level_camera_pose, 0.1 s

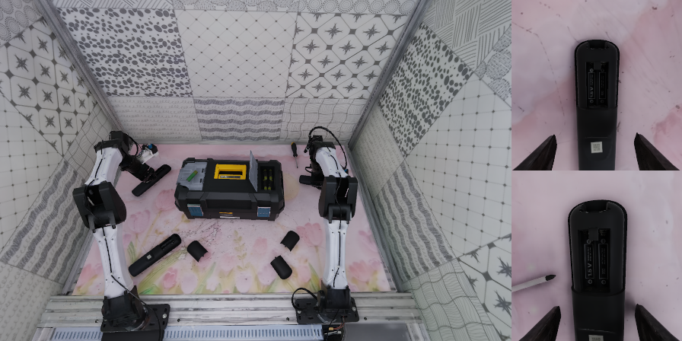R 318 872 604, 33 94 7, -20 14 -97, 69. L -456 842 607, 19 95 26, 82 -1 -58, 70. Camera 896, 2 80 60, 100 -2 0
R580718401533594507480514403069 L386710402519595526582499442070

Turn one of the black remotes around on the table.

R579719401532595507481513403070 L386711401518595525582499442070
